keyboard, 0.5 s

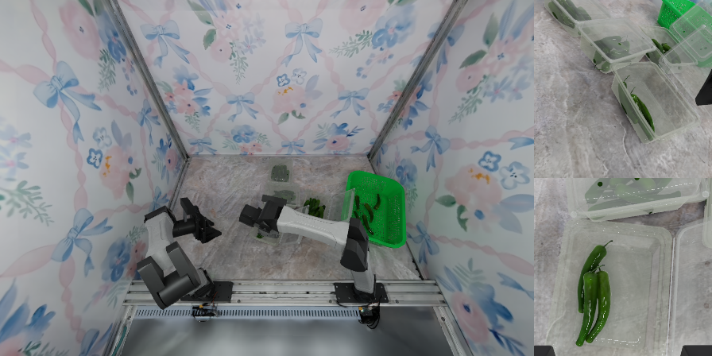R 5 767 320, 9 87 48, 97 3 -23, 27. L -219 758 331, 80 41 44, 59 -39 -71, 74. Camera 886, 0 78 62, 100 1 0

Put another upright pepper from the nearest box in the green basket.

R> f19 w48 k1 e8 j5 z2
